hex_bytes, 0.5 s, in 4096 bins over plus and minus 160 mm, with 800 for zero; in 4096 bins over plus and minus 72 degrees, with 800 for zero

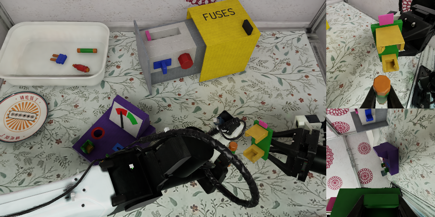R 233 527 203, -86 29 43, 15 93 -32, 40. L 137 511 172, 79 51 34, 51 -24 -82, 15. Camera 708, 0 87 49, 100 0 0

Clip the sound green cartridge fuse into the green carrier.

800800800800800800FFF7D182B8A180E8397A7FFF
